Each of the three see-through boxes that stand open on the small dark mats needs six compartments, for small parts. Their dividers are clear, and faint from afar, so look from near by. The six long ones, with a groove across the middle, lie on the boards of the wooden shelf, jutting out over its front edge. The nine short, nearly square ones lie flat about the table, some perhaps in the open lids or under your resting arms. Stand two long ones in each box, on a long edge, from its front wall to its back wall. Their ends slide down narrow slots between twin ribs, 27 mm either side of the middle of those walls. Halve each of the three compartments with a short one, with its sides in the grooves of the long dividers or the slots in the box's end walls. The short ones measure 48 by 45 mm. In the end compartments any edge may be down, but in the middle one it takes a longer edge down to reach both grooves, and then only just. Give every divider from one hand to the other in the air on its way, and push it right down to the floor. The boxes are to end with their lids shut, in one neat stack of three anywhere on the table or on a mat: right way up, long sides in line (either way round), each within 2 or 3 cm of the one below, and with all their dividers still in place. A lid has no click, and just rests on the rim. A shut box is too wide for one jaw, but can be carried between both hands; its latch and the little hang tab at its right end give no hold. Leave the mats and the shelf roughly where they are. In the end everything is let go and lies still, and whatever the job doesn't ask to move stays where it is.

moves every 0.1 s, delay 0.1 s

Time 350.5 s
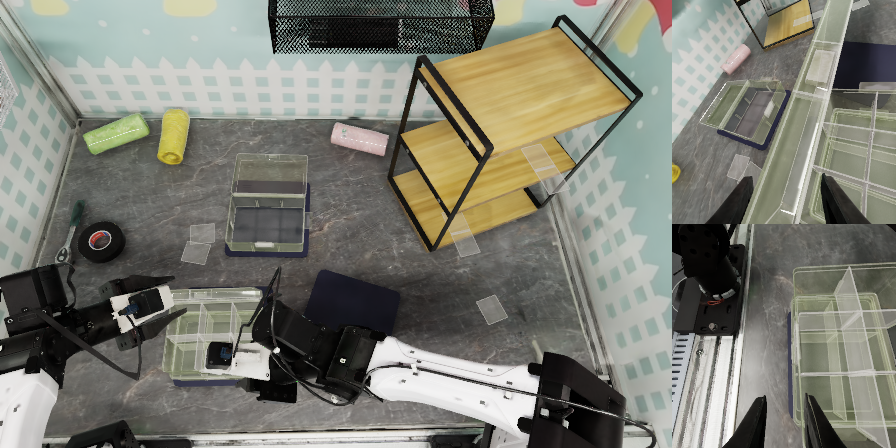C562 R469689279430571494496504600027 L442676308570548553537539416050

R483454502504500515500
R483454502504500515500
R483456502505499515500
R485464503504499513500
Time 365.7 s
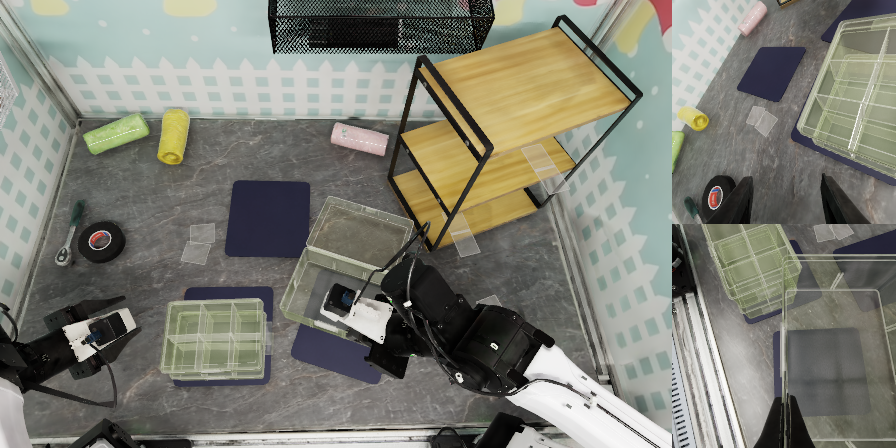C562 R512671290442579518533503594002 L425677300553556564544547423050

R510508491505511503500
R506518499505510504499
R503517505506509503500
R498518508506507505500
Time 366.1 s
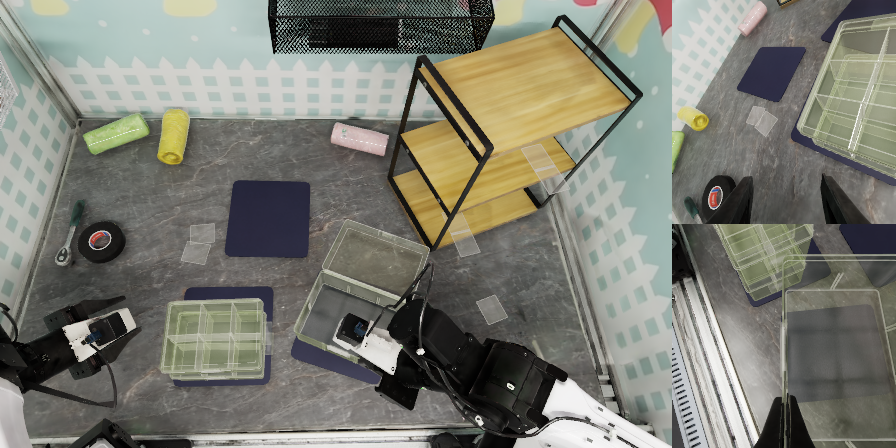C562 R517679282445581519538503593002 L425677300553556564544547423050

R492514513509505508500
R490509514509504509499
R490511513509504508500
R488510515509504509499
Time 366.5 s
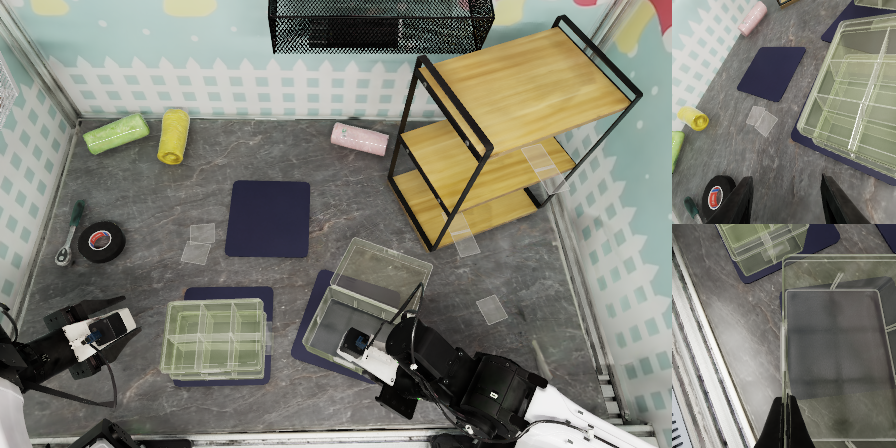C562 R519690281448583519540503592002 L425677300553556564544547423050

R488515515509503509500
R489518514508503508500
R487513515508503508499
R486508515509503509499
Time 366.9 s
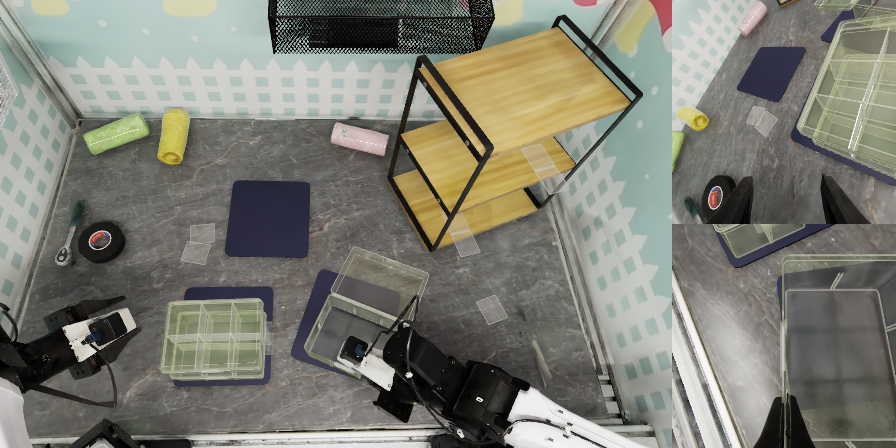C562 R520701281448583520540503592002 L425677300553556564544547423050

R485498516509503510500
R487497515509503509499
R489499513507503507500
R491499512506503506500
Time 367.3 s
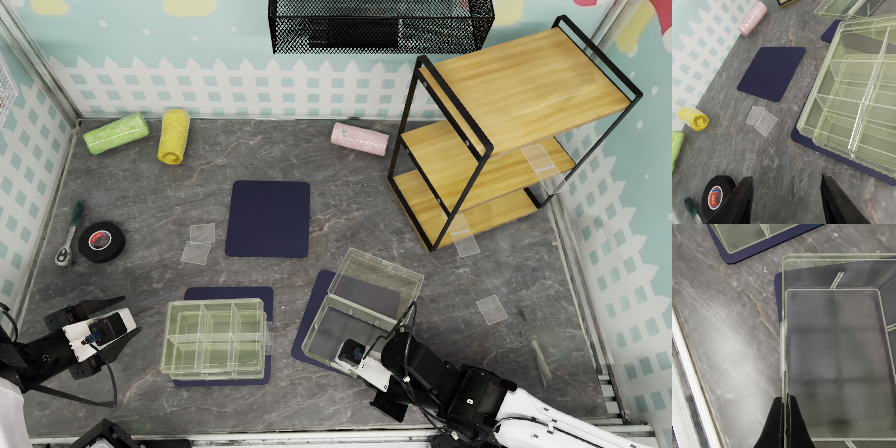C562 R518706282445580522540502592002 L425677300553556564544547423050

R493500510505503505500
R495501509505503504500
R496501508504503503500
R497502508504503502500
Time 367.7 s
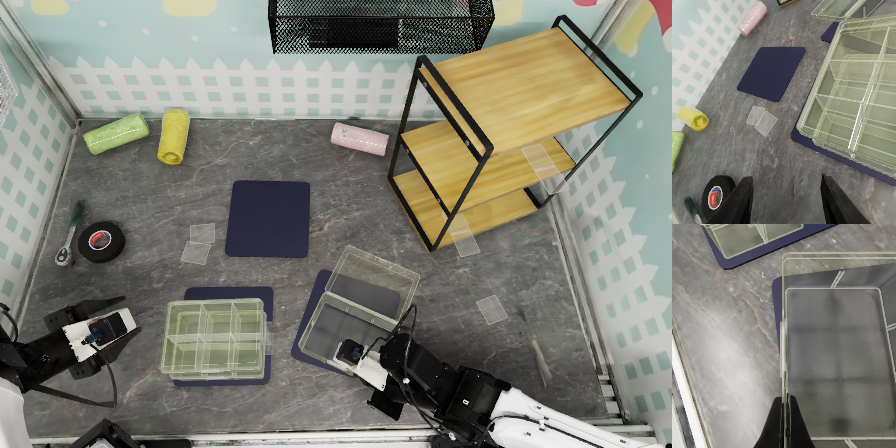C562 R517707283443578524540501592002 L425677300553556564544547423050

R498504507503503502500
R499505506503503502500
R500506505503503501500
R500505505503503501500
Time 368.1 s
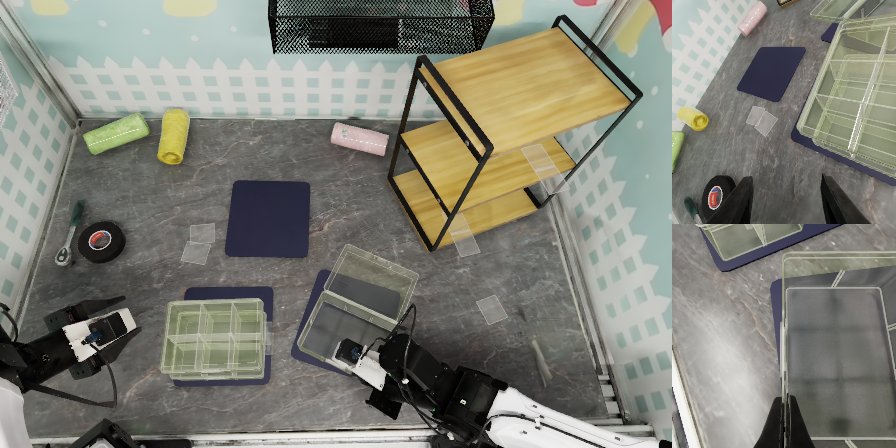C562 R516708284442578525540501592002 L425677300553556564544547423050

R499503506503503502500
R499503505503503502500
R499503505503503502500
R500503505503503501500
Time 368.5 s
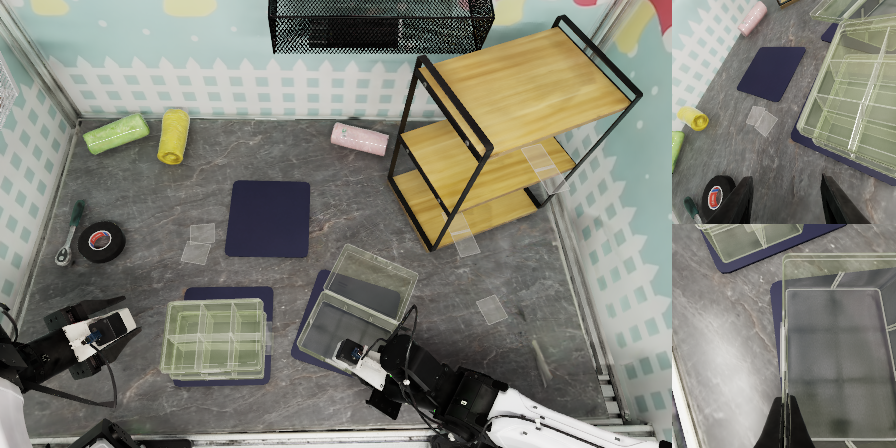C562 R516708284441577525540501592002 L425677300553556564544547423050

R500503505502503501500
R500503505502503501500
R500503505502503501500
R500503505502503501500
R500503505502503501500
R500503505502503501500
R500503505502503501500
R500503505502503501500
R500501502501501500540
R500500500500500500540
R500499500500500500540
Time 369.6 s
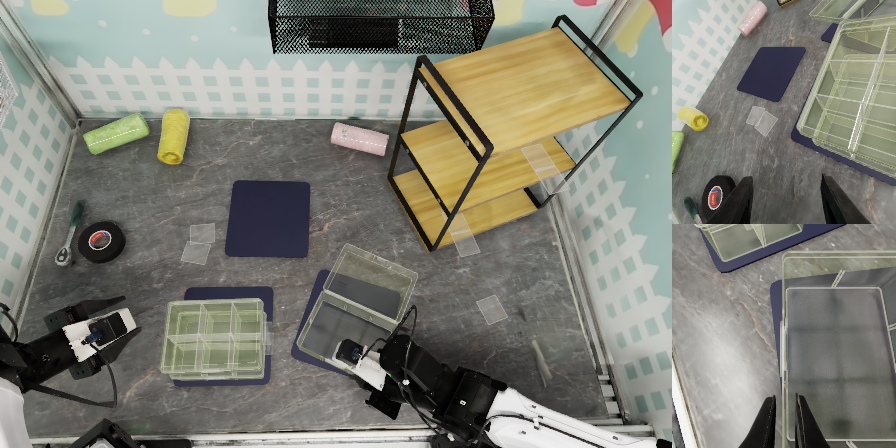C562 R516709284441577524539502592039 L425677300553556564544547423050

R502498500500501500522
R502489501501501500515
R503480502501502499505
R508464507502504500500
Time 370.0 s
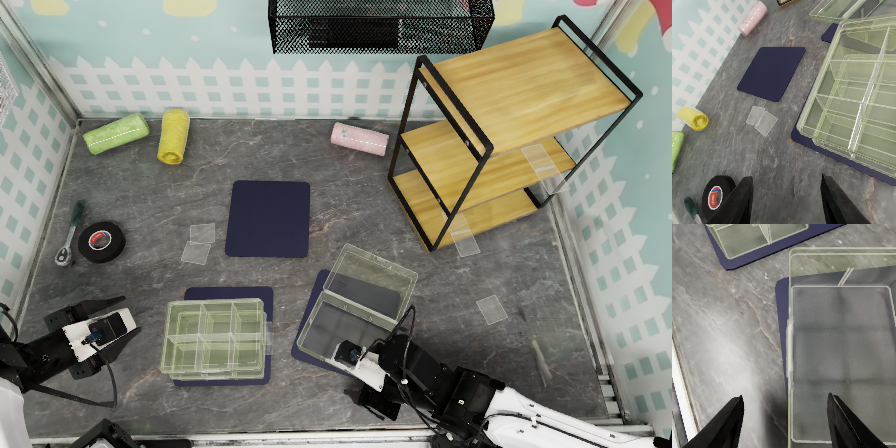C562 R516709283441578523539502592061 L425677300553556564544547423050

R511450514503506501500
R521457523505509503500
R531473525504511502500
R537490524503511500500
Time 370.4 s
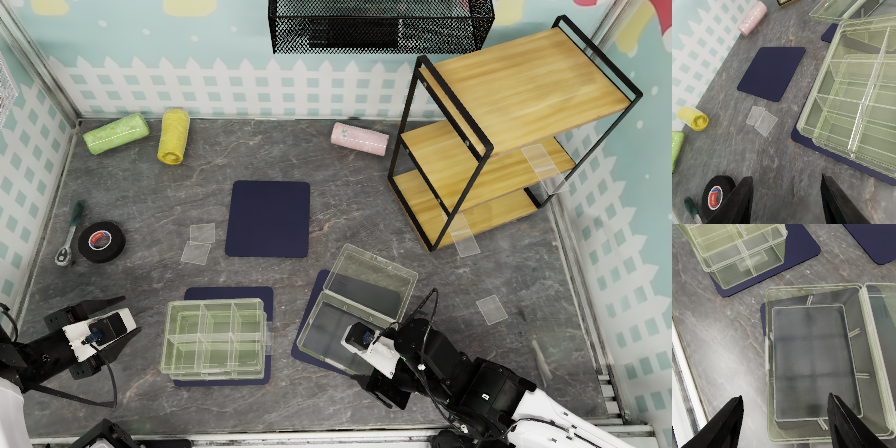C562 R520696289441575530546501589061 L425677300553556564544547423050

R536494523503510501500
R534493524504509502500
R532492524505509503500
R531494523506508503500
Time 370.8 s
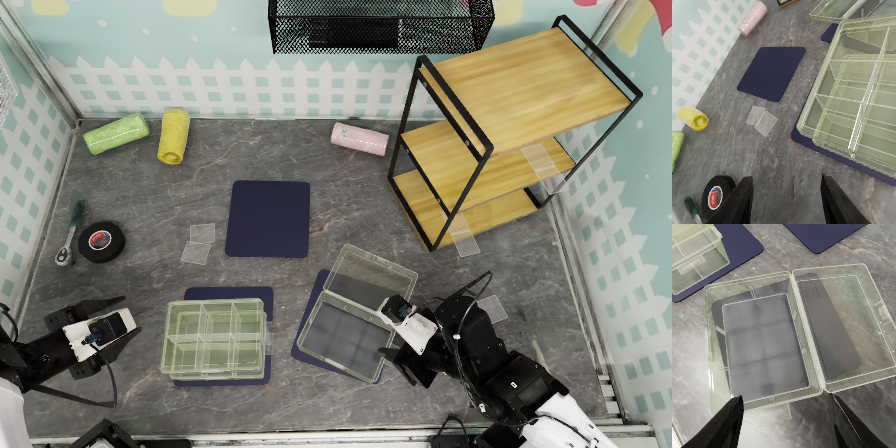C562 R534694300446573542562500579061 L425677300553556564544547423050

R531496523506508503500
R530497524507508503500
R529498526508509503500
R528499528509509504500
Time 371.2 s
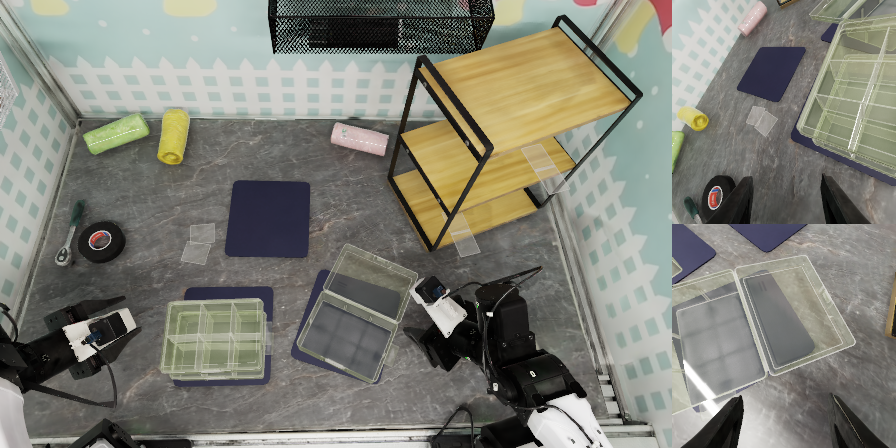C562 R544694306451571550571500570061 L425677300553556564544547423050

R529501530509509504500
R530501531510510504500
R530500533511510503500
R530499533512510503500
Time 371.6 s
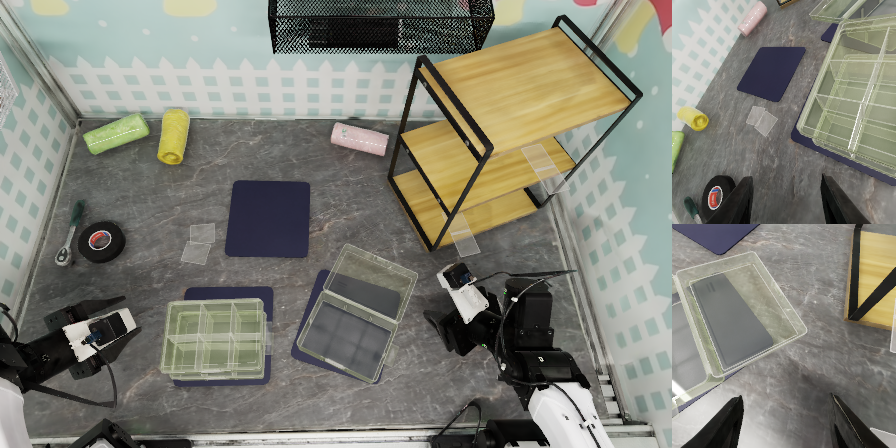C562 R555698314456569558581502559061 L425677300553556564544547423050

R531497535513510503500
R533496536514511502500
R533496536513511502500
R534495536514512501500
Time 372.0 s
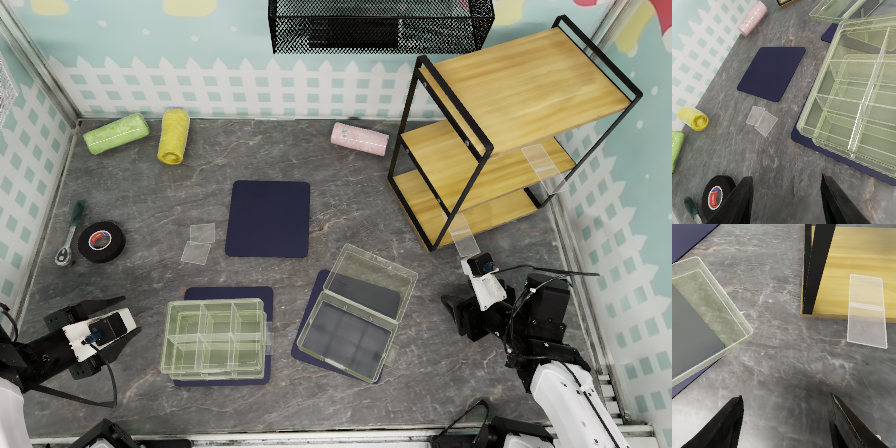C562 R566702322462565566588503547061 L425677300553556564544547423050

R534495536513513502500
R532493534513512502500
R525491528511510501500
R517492526511507501500
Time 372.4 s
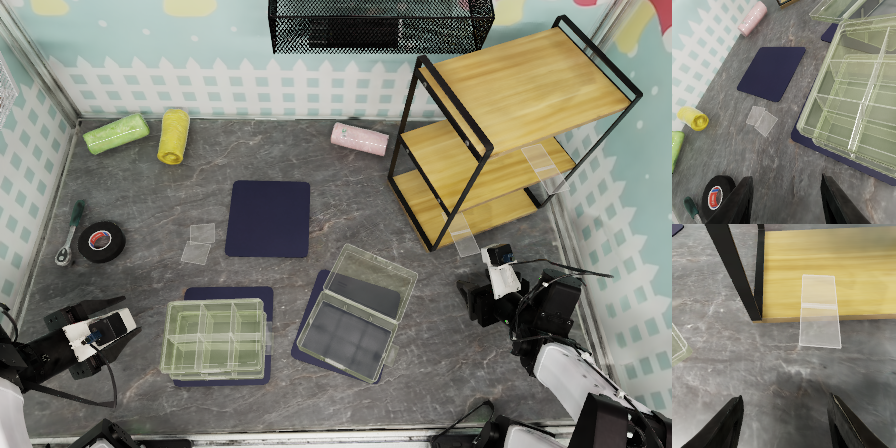C562 R576706330469561573593503536061 L425677300553556564544547423050

R511494525510505500500
R510498524508505500500
R509496522508505500500
R509493520508505499500
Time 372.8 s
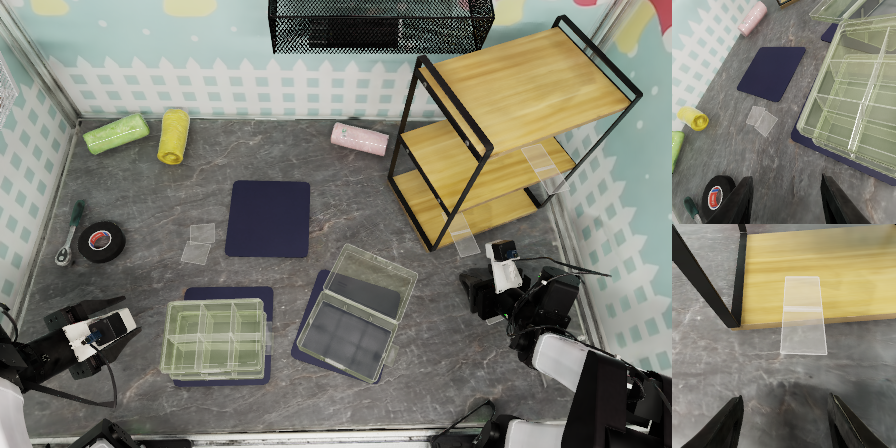C562 R578710335471558576594504533061 L425677300553556564544547423050

R510492519508505498500
R509492518507505498500
R509493518506505498500
R508494518506505498500
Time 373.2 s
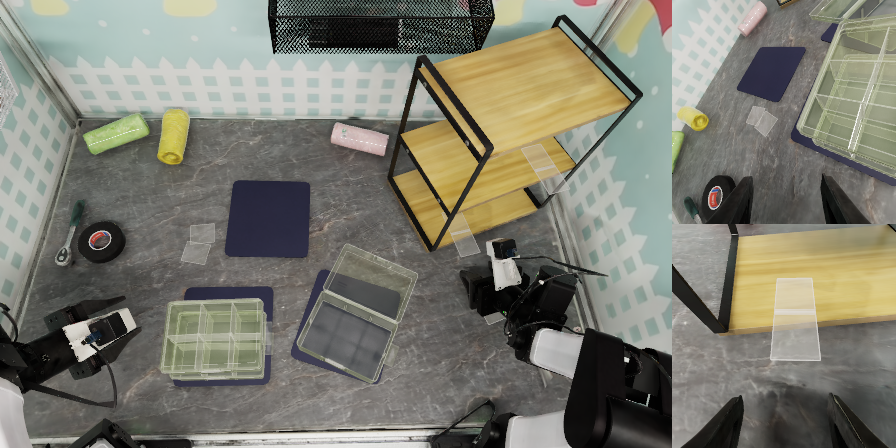C562 R579711337472557577595504531061 L425677300553556564544547423050

R508492517506504498500
R507490515506503498500
R507487514506503498500
R506487513506503498500
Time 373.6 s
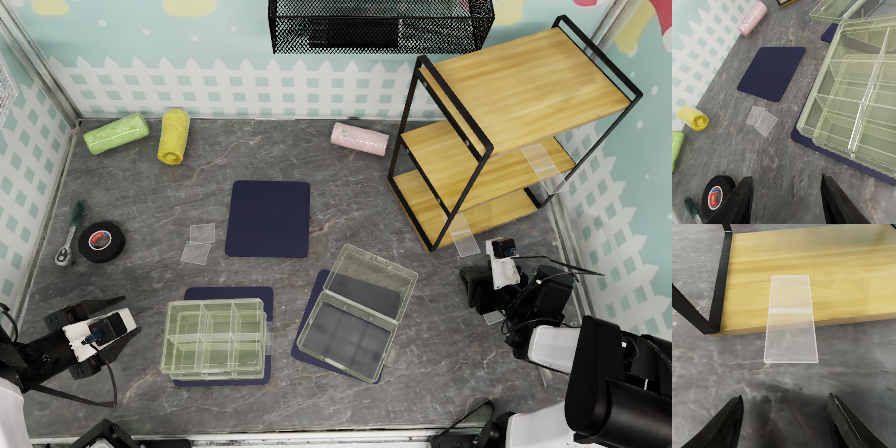C562 R580713339473556578595504530061 L425677300553556564544547423050

R506489512505503499500
R505490511504503499500
R504491509504503499500
R503494506502502499500
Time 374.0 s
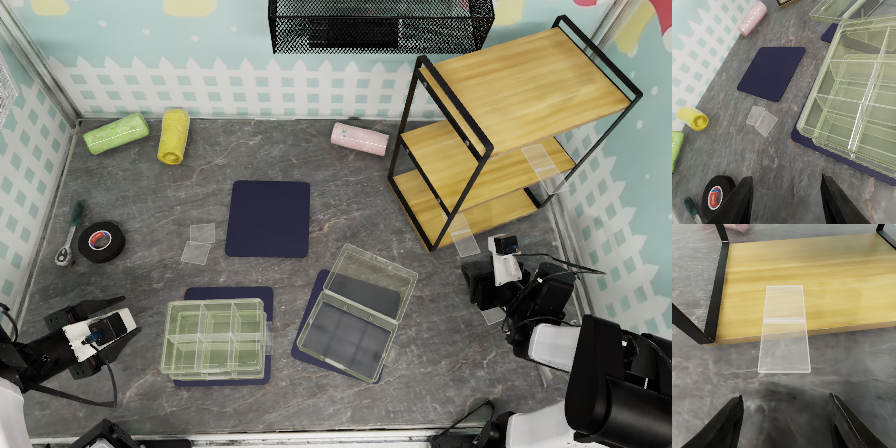C562 R581711341475554581596502529061 L425677300553556564544547423050

R501497502
hold
hold
hold
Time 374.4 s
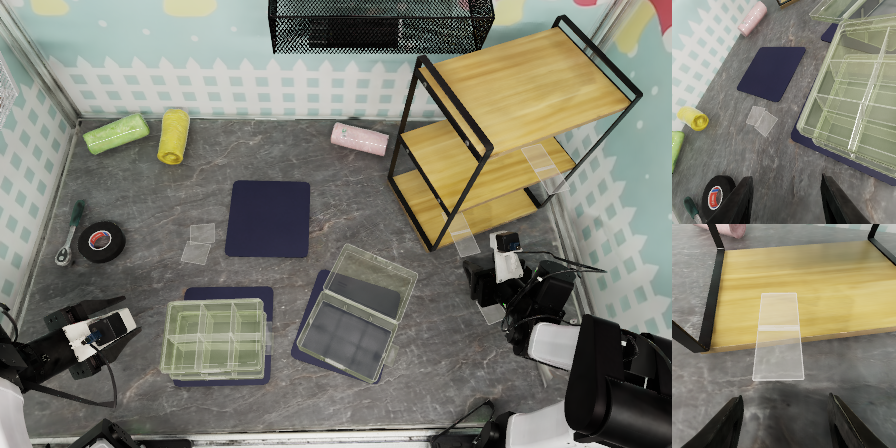C562 R581710342476553581596501527061 L425677300553556564544547423050

R497502506501499500500
R494505511502499499500
R494507514
R495507513502499499500
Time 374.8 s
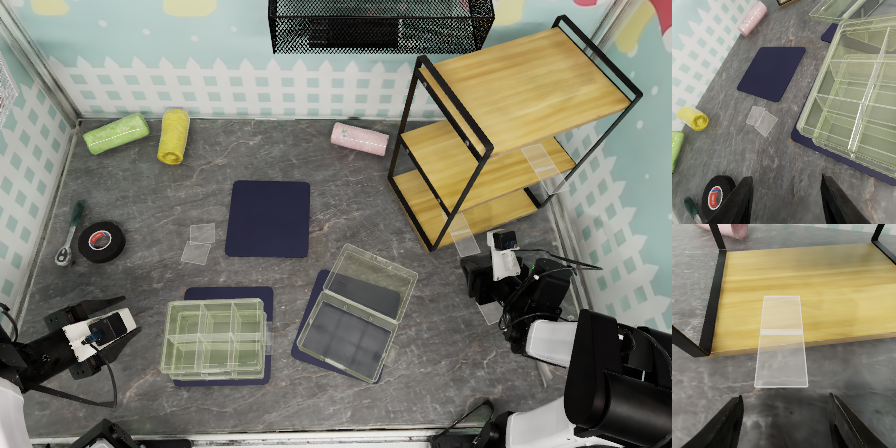C562 R580711343475553581596501529061 L425677300553556564544547423050

R499503509
R500502508
R499503507
R499505508
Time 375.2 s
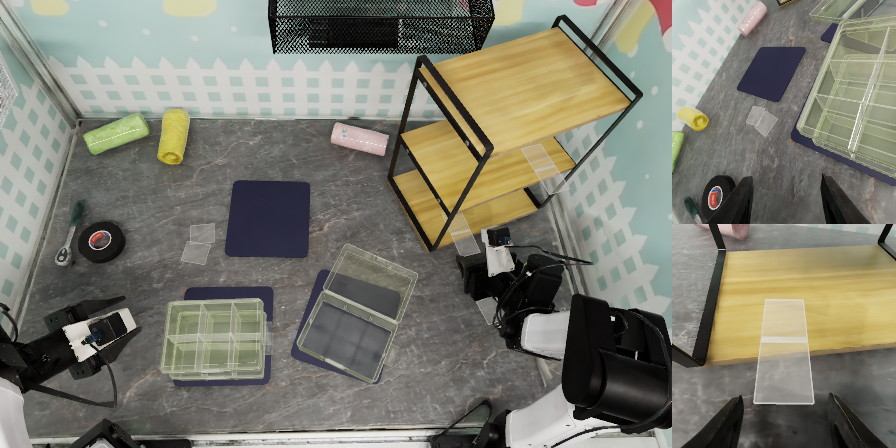C562 R579712347475552582596500529061 L425677300553556564544547423050

R498506508
R499506508
R499505505
R500504503
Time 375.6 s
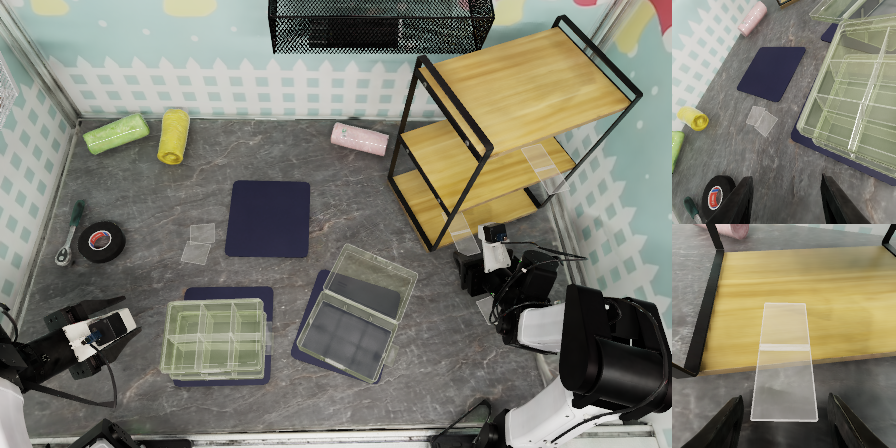C562 R578714349475552582596500530061 L425677300553556564544547423050

R501503501
R501503500
R500503500
R500503500
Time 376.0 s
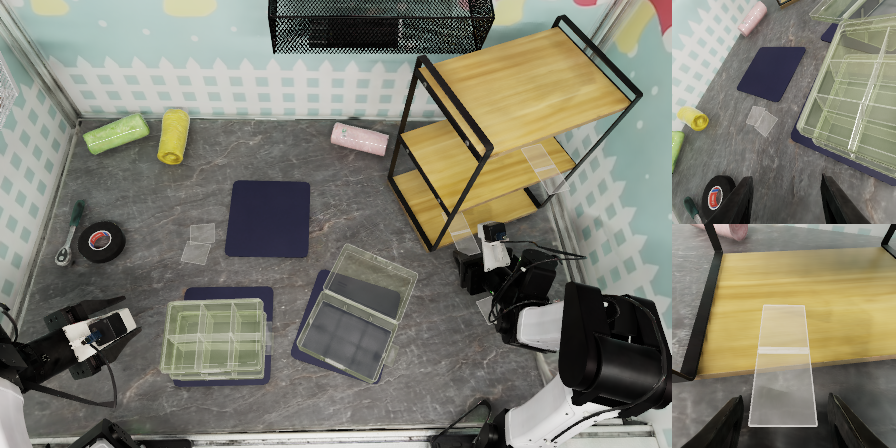C562 R578714349475551582596499529061 L425677300553556564544547423050

R500503499
hold
hold
hold
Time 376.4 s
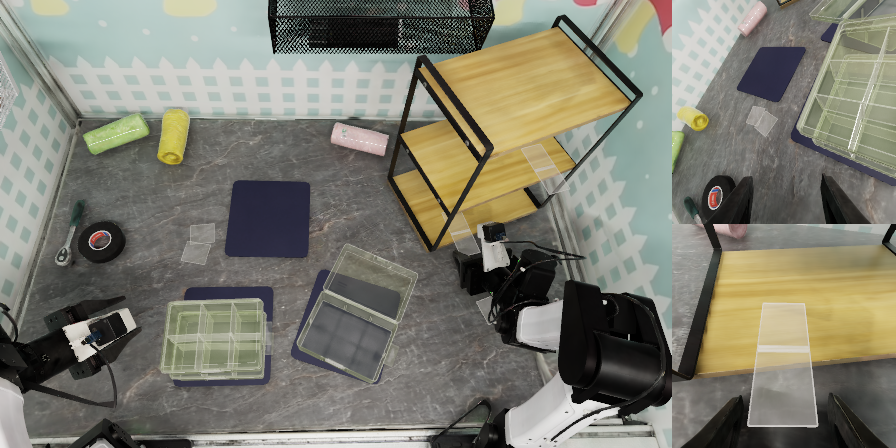C562 R578714349475552582596499529061 L425677300553556564544547423050

R500501499500500500460
R500501499500500500460
R500501499500500500460
R500501499500500500460
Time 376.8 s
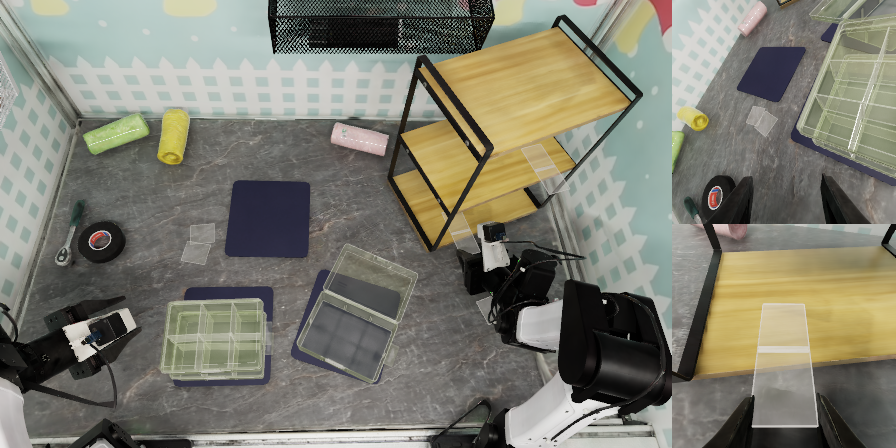C562 R578714350475551582596499529043 L425677300553556564544547423050

R500501499500500500460
hold
hold
hold
